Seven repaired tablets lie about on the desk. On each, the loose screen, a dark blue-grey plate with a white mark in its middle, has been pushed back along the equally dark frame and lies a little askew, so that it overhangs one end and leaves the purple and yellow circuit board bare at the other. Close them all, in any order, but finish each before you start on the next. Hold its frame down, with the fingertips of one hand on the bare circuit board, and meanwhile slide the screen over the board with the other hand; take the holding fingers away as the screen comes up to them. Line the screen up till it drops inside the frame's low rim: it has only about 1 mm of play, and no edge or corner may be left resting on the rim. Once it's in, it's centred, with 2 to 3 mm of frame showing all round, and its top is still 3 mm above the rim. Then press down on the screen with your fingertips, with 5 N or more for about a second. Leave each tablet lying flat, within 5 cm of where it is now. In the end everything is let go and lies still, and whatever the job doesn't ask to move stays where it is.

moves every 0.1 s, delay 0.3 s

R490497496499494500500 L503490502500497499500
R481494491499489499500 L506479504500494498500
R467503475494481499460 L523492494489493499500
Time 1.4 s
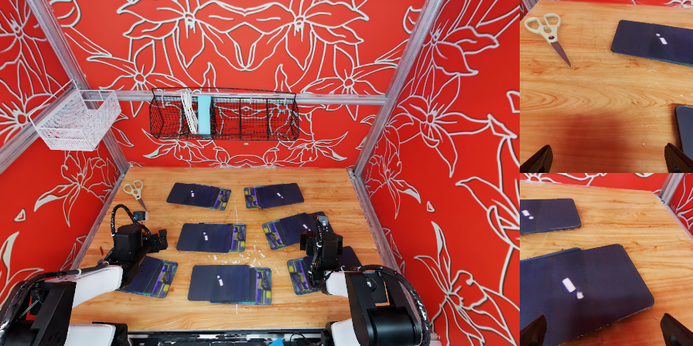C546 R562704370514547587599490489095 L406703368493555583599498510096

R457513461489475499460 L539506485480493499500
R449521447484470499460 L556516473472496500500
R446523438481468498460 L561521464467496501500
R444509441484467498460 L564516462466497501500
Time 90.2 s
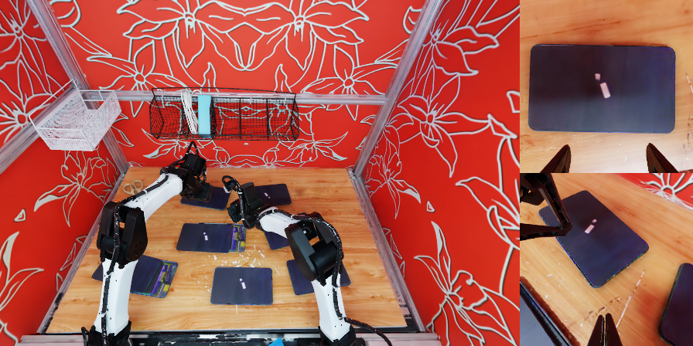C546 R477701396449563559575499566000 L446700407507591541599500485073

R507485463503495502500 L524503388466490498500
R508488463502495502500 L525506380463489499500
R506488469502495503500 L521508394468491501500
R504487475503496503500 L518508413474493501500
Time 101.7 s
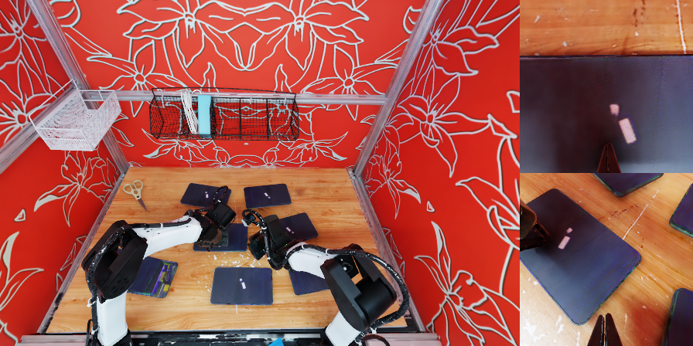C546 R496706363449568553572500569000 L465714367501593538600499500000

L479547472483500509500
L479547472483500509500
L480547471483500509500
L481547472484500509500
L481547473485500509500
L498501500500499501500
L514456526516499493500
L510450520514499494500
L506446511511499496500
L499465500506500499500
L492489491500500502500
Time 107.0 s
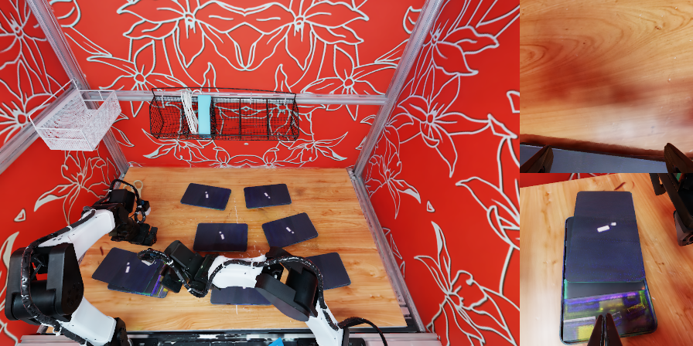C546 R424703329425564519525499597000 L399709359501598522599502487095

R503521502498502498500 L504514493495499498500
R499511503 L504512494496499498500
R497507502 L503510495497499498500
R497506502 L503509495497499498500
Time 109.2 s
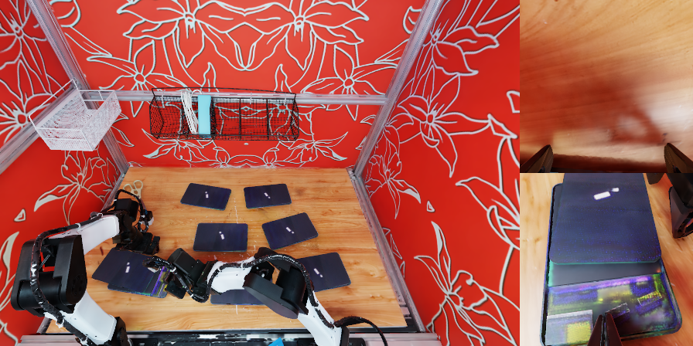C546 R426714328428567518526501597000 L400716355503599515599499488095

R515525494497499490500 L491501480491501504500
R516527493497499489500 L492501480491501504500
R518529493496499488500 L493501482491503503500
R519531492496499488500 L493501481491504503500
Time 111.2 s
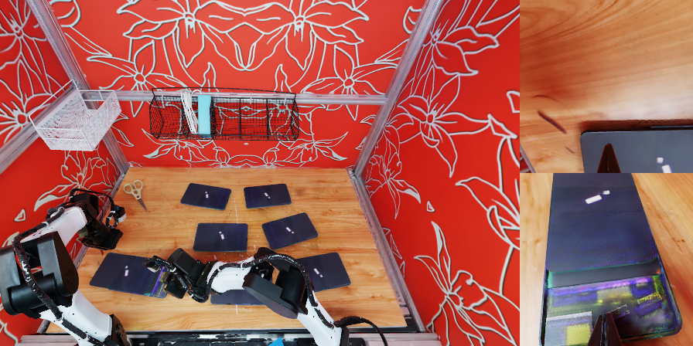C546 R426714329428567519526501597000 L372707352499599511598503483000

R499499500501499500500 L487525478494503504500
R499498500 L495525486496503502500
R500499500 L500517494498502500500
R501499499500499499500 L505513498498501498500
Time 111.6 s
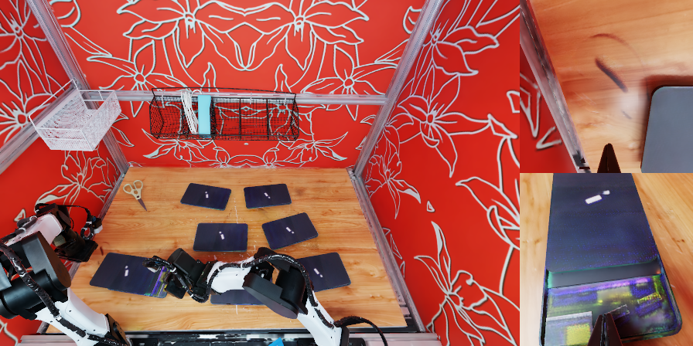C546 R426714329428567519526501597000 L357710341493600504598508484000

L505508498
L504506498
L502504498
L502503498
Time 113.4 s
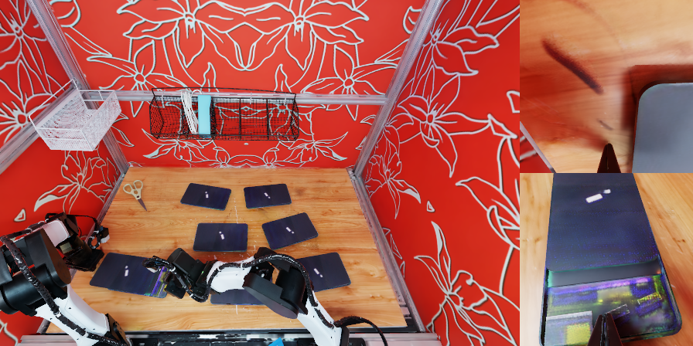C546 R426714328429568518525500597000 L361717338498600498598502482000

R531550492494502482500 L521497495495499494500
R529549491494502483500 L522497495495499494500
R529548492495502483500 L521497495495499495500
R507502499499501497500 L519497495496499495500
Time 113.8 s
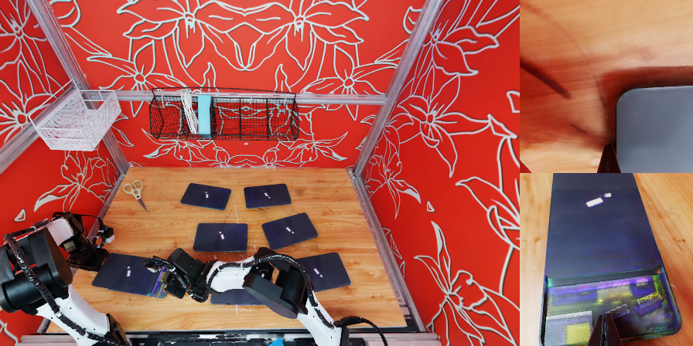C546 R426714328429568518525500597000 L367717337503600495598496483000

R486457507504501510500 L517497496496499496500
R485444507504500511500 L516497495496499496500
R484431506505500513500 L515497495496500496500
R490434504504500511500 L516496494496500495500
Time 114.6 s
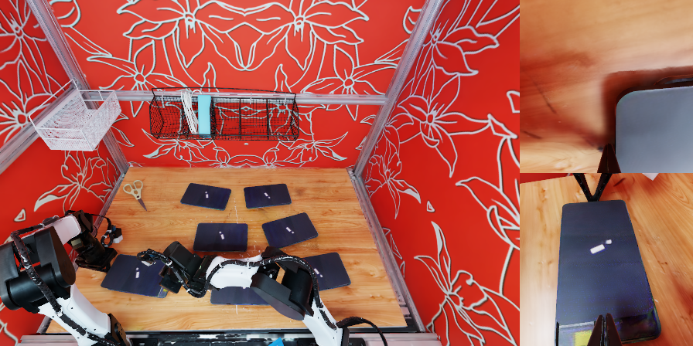C546 R424702329425564520525500597000 L374716337508599490598490483000

R529490494501498505500 L514496495496501496500
R522500494500499503500 L496479505504500501500
R516512492499500501500 L479462515512500506500
R508510495 L475466512511497516500
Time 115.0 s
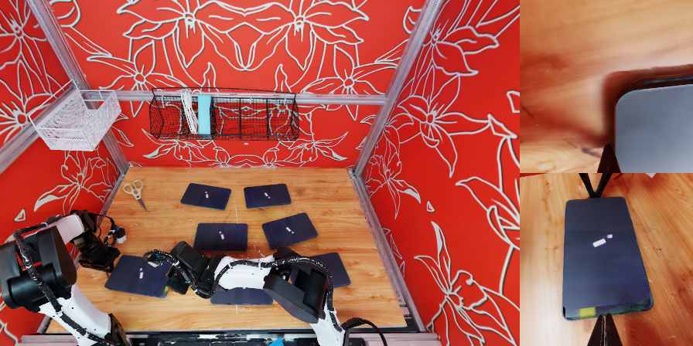C546 R432702327428567519525499597000 L378716336511599488598487483000

R503504497 L476475506508494526500
R496493501501501505500 L482486498504492532500
R494491501501500506500 L485492496503491534500
R494491502501501505500 L486494499505492532500
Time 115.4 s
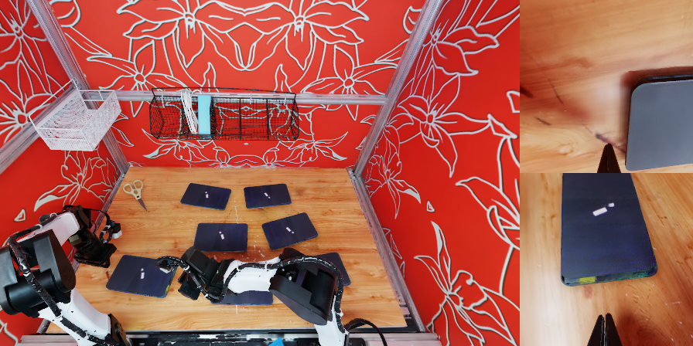C546 R440707325432571517525500597000 L374710339505600495599494484000

R495492502501501505500 L485492503507493530500
R497494501501500504500 L489501503504495521500
R498495501 L492510501500497513500
R499496500 L494512497497498506500
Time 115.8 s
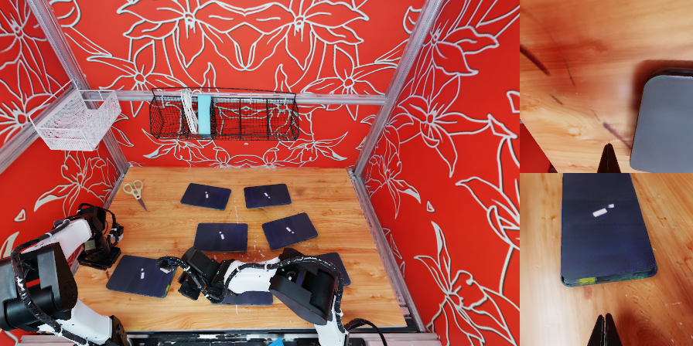C546 R439707325430569518525500597000 L374711336477597494597522488000

R498495499 L497514492495499501500
R499496499 L497507494496500501500
R500497500 L496501498
R500497500 L496498501
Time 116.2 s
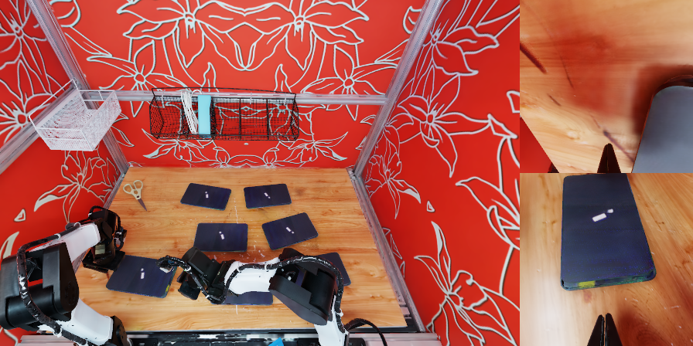C546 R438706325429568519525500597000 L374716334471595491595527488000

R500498499 L496498501
L496497501
L496497502
L497497502
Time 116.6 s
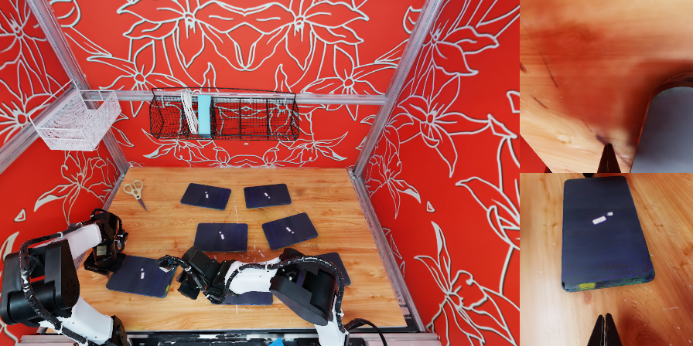C546 R438705326429567519525500597000 L374717334472595489596527488000

L497497501
L497498501
L497498501
L498498502
L499498502
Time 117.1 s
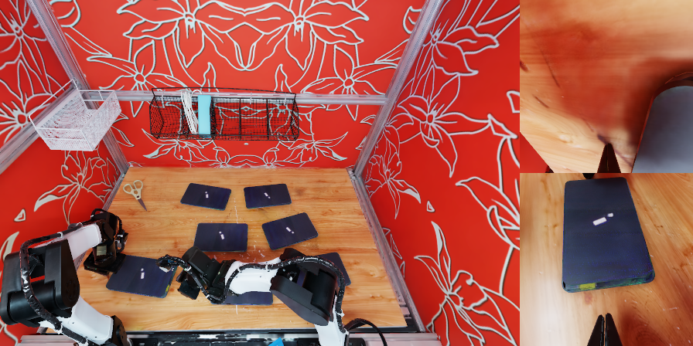C546 R438705325428567519525500597000 L374716333471595489595528487000

L499499502
L499499502
L500499502
L500499502
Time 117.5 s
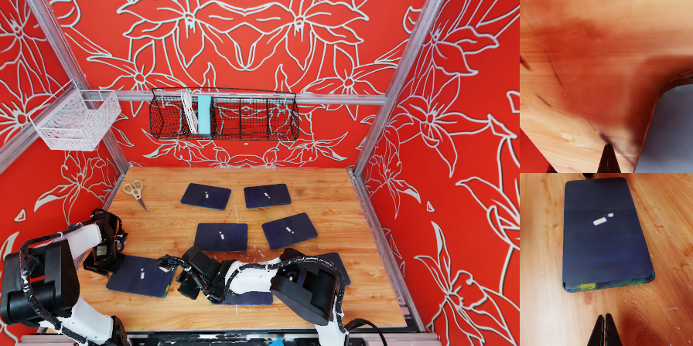C546 R438705325428567519525500597000 L373716334470595489595529487000

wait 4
L503500497499499500500
L507499494498498500500
L509499493497497501500
L510498492496497502500
L512498492496497502500
L513498492496497501500
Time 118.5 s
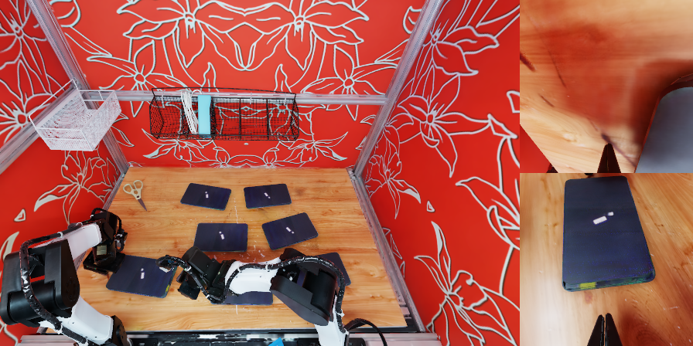C546 R438705325429568518525500597000 L374716334470595489595529488000

L514498492496497501500
L514498492496497501500
L515499492497497501500
L517500491497498500500
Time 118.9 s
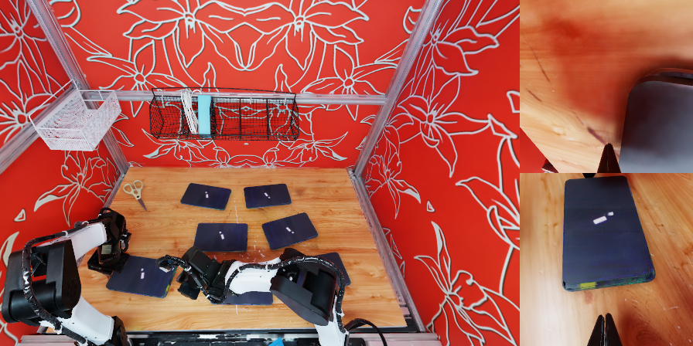C546 R438705325429568518525500597000 L377716333469594487595530488000

L514500491496499499500
L514501491496501497500
L499483503503501497500
L486465515510502497500
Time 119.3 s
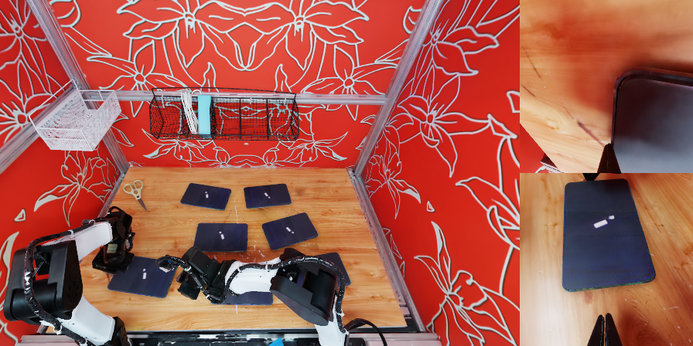C546 R438705325429568518525500597000 L380715333466593486594533488000

L502471511513503490500
L522486500514504484500
L551498497522509476500
L567501501533513470500
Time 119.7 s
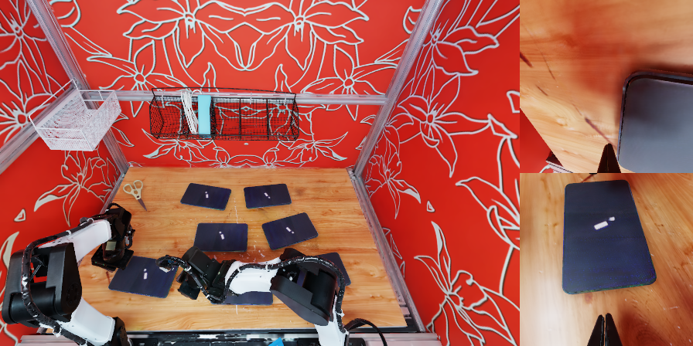C546 R438705325429568518525500597000 L379710336466594491594533489000

L569497503540511469500
L566494504542508470500
L549500504531506477500
L535506503521505483500
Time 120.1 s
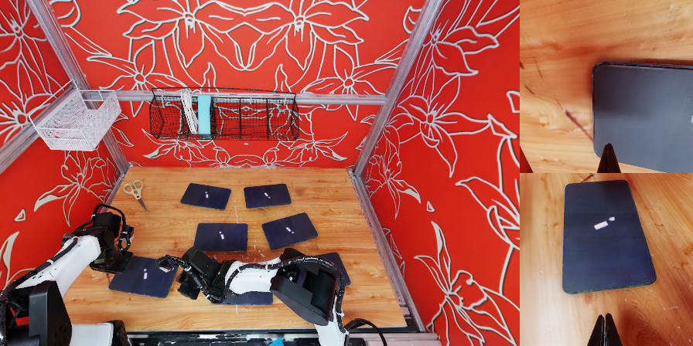C546 R438705325429568518525500597000 L392706334487597521598515489000

L520514503508503489500
L513521501500502493500
L509519500498501495500
L508515500499501496500
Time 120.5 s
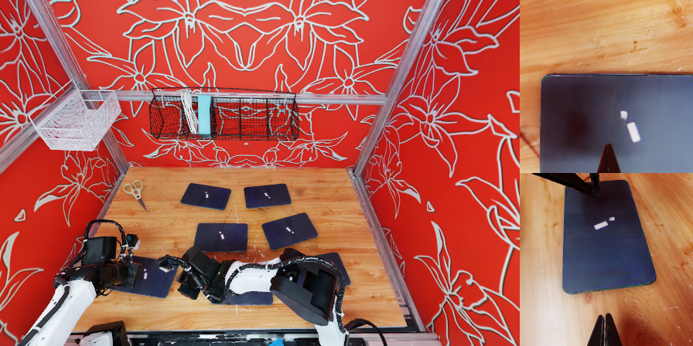C546 R438705325429568518525500597000 L402707332502590543599504488000

L507513490496500496500
L507512482493500497500
L506516476489499498500
L504521472487499500500
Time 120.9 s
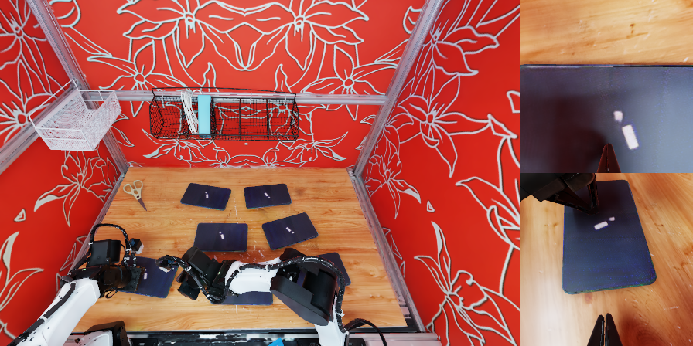C546 R438705325429568518525500597000 L403713331505592539599500487000

L504523470486499500500
L505528464482499499500
L506526466484500498500
L506525468485500498500
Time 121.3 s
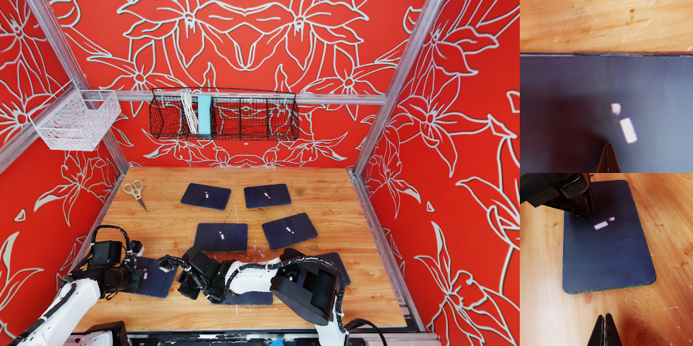C546 R438705325429568518525500597000 L403714329504593536599500488000

L506525468485500498500
L505525468485500498500
L506525468485500498500
L506525468485500498500
L506525468485500498500
L505525468485500498500
L506525470486500497500
L506524471487500497500
L506495500503501497500
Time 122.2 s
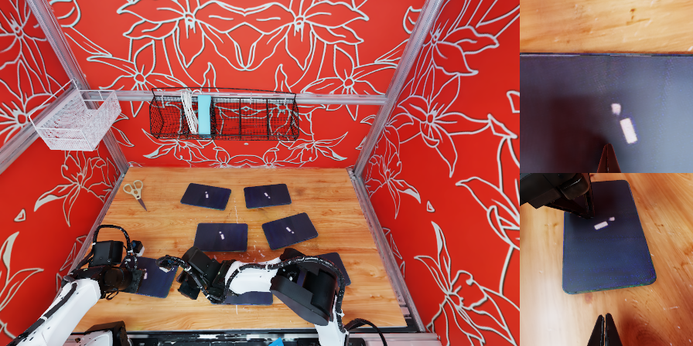C546 R438705325429568518525500597000 L403714329503593536599501488000

L506465530520502497500
L506462519516503497500
L505462507510503497500
L503484491500502497500
L502508477491501497500
L502514479491501497500
L504511486494502497500
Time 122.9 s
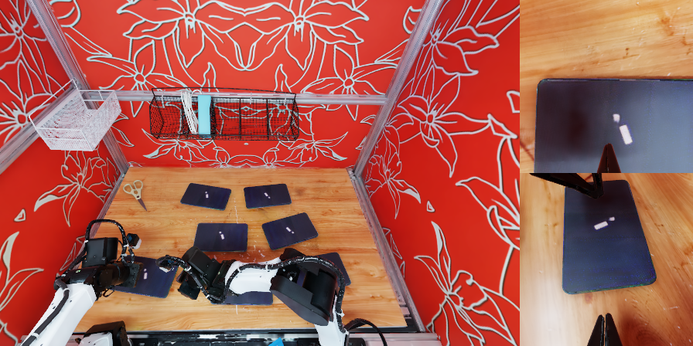C546 R438705325429568518525500597000 L403704332503589546599503487000

L505508492497502498500
L506507495499502498500
L505506497499502498500
L504506497
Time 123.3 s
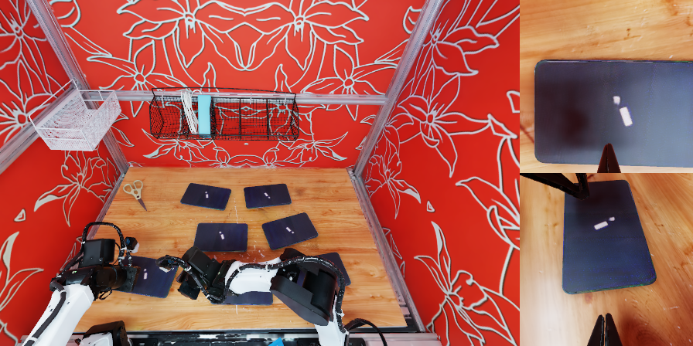C546 R438705325429568518525500597000 L402706328503592540599502488000

L504503499
L504502500
L503500501
hold
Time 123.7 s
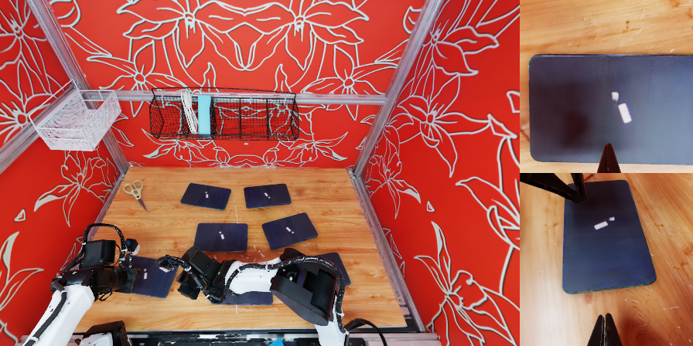C546 R438705325429568518525500597000 L403707327504592539599501488000

L501499502
hold
hold
hold
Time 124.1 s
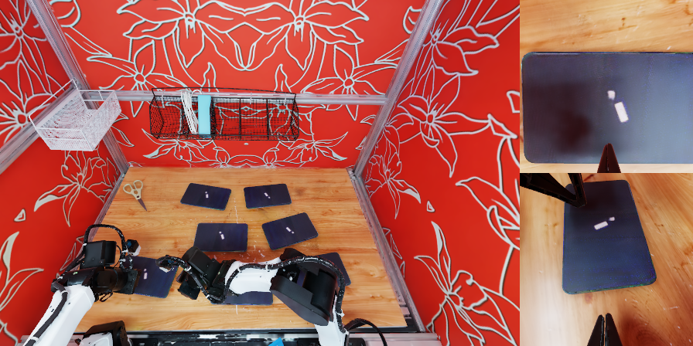C546 R438705325429568518525500597000 L403707327505592538599500487000

hold
hold
hold
R498477502501501503500 L499484503504500500500
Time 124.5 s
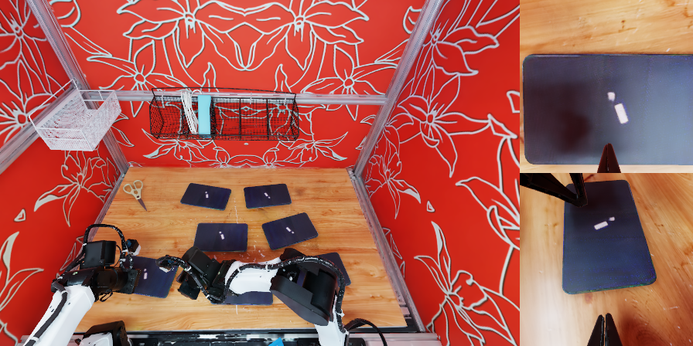C546 R438705325429568518525500597000 L403707327505592539599500487000

R495454504502502506500 L499468506507500500500
R508456499502501503540 L499460503507500500540
R521468495501501500540 L500457500505500500540
R542483488499501496540 L501461495501500500540
R556496483498501493540 L501465491498500499540
R567499476497500492540 L501469493495500499540
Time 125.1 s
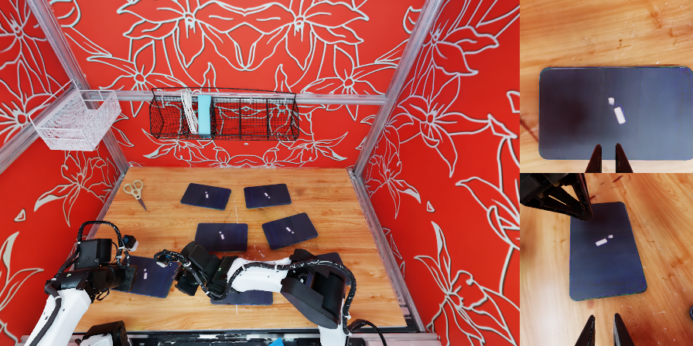C546 R438691325424562520525499597039 L403697329505588547599502486039

R570493474498499495530 L500474495494500499530
R555501477498499495514 L500490495492499499514
R540515482497500494506 L499506494491499499506
R521524490496500493500 L499509494493499500500
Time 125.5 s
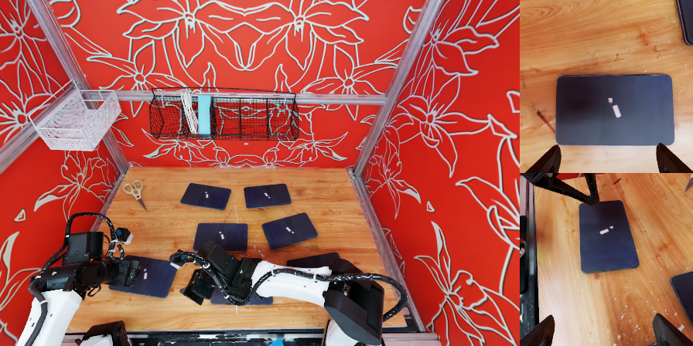C546 R454686320426564520526500597086 L404688328505588548599502486086

R513528494496500492500 L498505496496499500500
R508520496497500494500 L499503496497499500500
R505515497498500496500 L498503496497499500500
R505515498498500496500 L499503496497499500500
